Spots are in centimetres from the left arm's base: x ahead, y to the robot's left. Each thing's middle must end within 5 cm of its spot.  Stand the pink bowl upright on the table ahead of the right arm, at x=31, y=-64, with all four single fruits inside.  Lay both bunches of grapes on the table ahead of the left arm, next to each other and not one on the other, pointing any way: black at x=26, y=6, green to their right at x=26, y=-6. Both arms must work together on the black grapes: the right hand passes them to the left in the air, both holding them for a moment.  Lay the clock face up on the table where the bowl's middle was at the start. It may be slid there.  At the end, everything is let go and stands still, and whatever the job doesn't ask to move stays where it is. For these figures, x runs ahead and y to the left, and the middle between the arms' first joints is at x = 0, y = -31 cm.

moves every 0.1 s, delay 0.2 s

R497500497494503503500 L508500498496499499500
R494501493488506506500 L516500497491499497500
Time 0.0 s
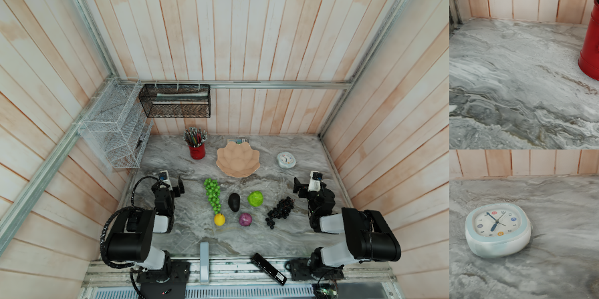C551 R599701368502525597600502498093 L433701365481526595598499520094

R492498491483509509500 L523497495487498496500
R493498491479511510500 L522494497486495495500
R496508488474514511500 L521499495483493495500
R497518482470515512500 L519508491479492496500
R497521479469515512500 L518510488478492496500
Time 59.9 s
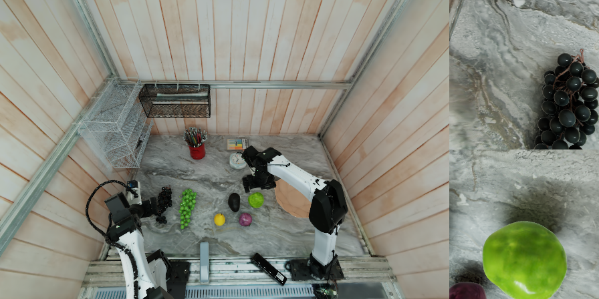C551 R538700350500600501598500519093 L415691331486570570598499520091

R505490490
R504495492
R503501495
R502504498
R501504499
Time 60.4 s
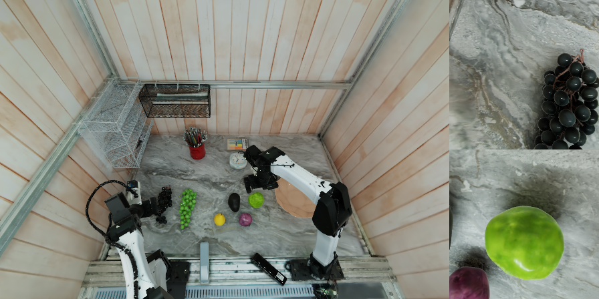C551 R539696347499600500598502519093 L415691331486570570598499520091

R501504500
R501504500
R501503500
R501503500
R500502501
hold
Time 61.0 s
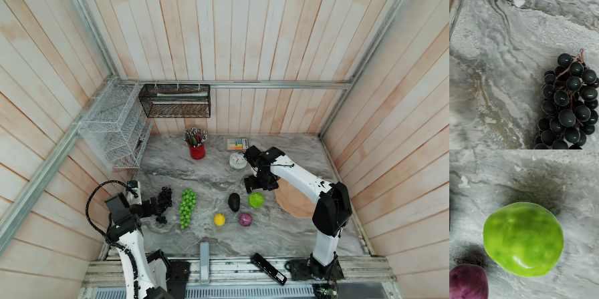C551 R539696346499600499598501519093 L415691331486570570598499520091

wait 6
R500512500
R499524499501500499500
R499535497
R498538499
R496526502
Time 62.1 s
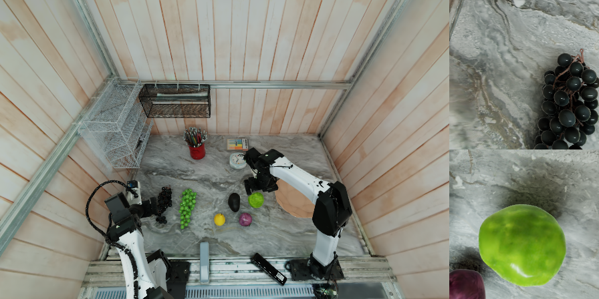C551 R540702345500600497598500519093 L415691331486570570598499520092

R495524504503500500500
R495524505
R497527503
R499522501
R499518501
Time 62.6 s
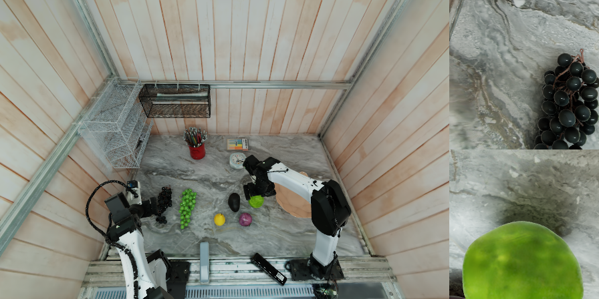C551 R539712345499600498598501519093 L415691331486570570598499520092

R499515501
R499515501
R500515500
R500515500
R501514499
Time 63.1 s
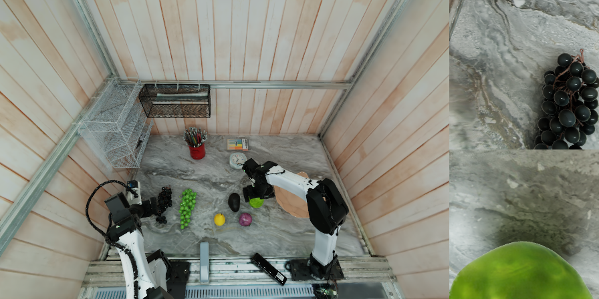C551 R539717346499600499598501519093 L415691331486570570598499520092

R501514499
R501512499
R501509499
R501507498
R502506498
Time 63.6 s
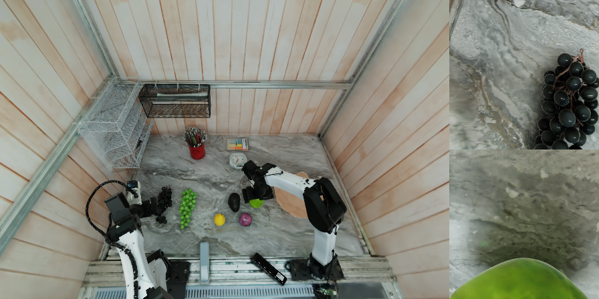C551 R539720346498600500598502519093 L415691331486570570598499520092

R502506497
R502505497499500498460
R501503498500500499460
R501501499500500499460
R501501499500500500460
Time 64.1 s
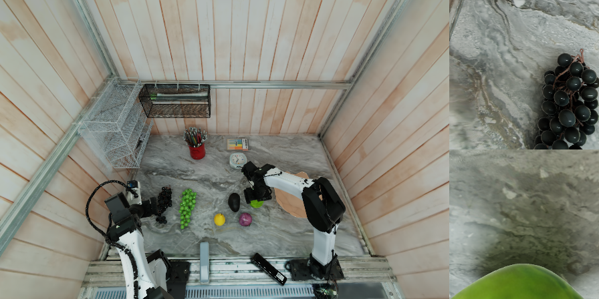C551 R539721346500600500598500519073 L415691331486570570598499520092

R501501499500500500460
R501501499500501500460
hold
hold
hold
hold
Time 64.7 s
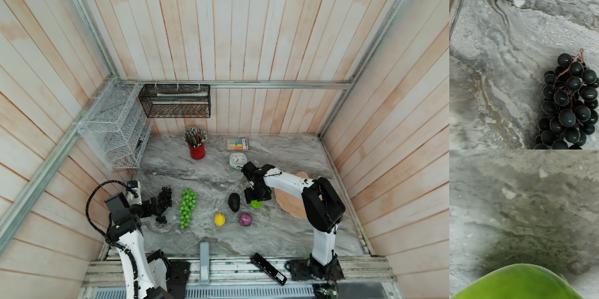C551 R539721346500600500598500519073 L415691331486570570598499520092

R501487499
R501474499
R503460500
R503447502
R509441504502499501490
R518440503
R530448501
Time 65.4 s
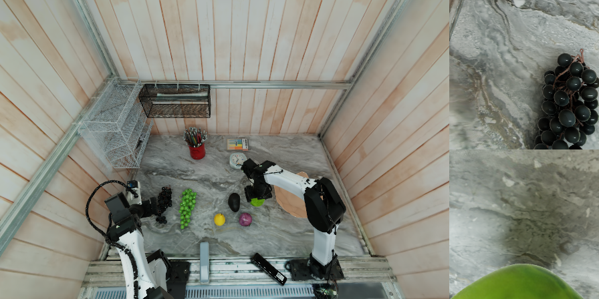C551 R539713346501600498598499519072 L415691331486570570598499520092

R540456502500498501490
R547467503501497501490
R547474504501496501490
R547481503501495501490
R546486502501494501490
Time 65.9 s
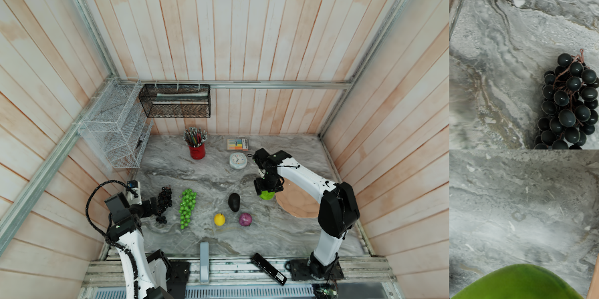C551 R552701348501600499598500518072 L415691331486570570598499520092

R546488502501493501490
R546488503502493501490
R545487504502493501490
R545488504502493501490
R545489504503493501490
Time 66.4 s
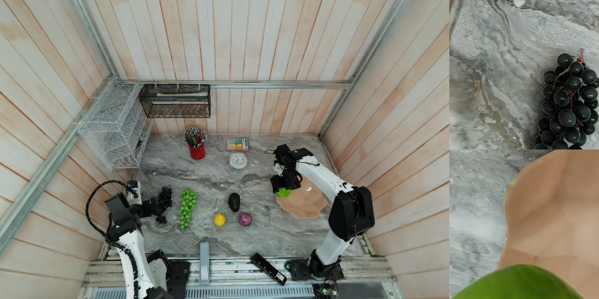C551 R571700350501600497598499519072 L415691331486570570598499520092

R545490502502493501490
R544494503503493501490
R542498505503493501490
R537508504503493501490
R533516505504493501490
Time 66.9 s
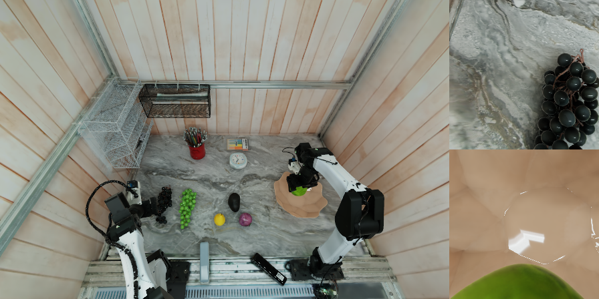C551 R589701352501600496598500522072 L415691331486570570598499520092

R520512505504494501490
R513515507504495501490
R508516509504496501490
R508521506503497501490
R507516505502498501490
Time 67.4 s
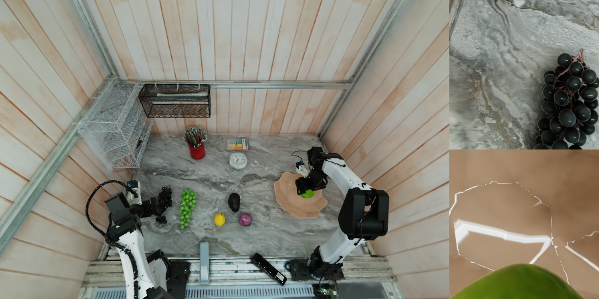C551 R597708352501600498597500526072 L415691331486570570598499520092

R505512506503498501490
R503509507503499501490
R503510505
R503509504
R503508504
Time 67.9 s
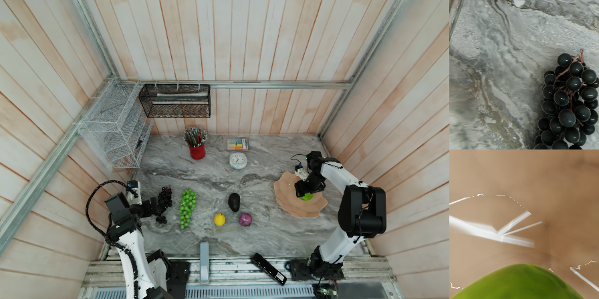C551 R598715353501600499596500527072 L415691331486570570598499520092

R503507504
R503507503
R503507502
R503503502
R503500503
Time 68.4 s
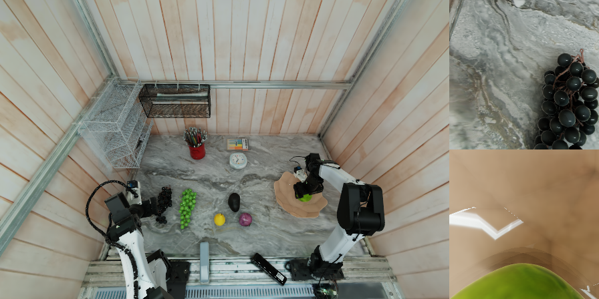C551 R598719353501600499596499527072 L415691331486570570598499520092

R503498503
R503498502
R503498502501499501519
R503498501500499501519
R502498501500499501517
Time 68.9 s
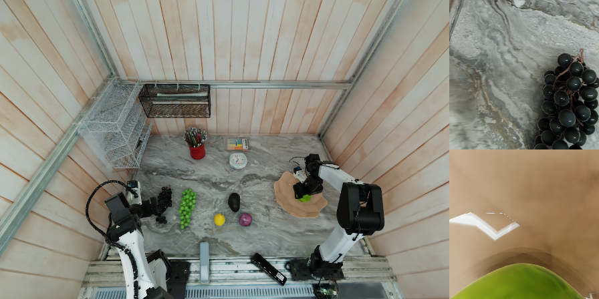C551 R599720353501600500596499527073 L415691331486570570598499520092

R501498501
R500498501
R500498501
R499498501
R499498502
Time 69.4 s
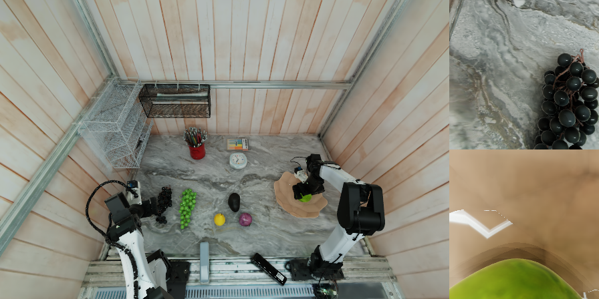C551 R600720353501600499596499528090 L415691331486570570598499520092

R499499502
R499499501
hold
hold
hold
